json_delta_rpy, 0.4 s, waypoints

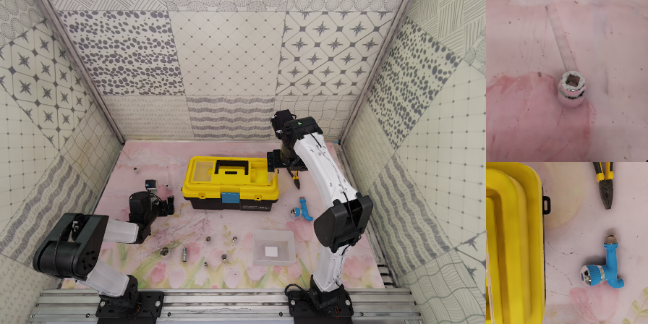R 366 -212 242, 26 -10 -96, -3 -100 10, 92. L 367 282 44, 85 -1 -53, 1 -100 3, 92. Camera -140 -52 873, 65 -1 -76, 0 -100 0

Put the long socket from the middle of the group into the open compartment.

{"right": {"position": {"x": -22.1, "y": 32.3, "z": 25.8}, "rotation": {"roll": 3.3, "pitch": -4.4, "yaw": -0.9}}, "left": {"position": {"x": 0.1, "y": 0.0, "z": 0.1}}}
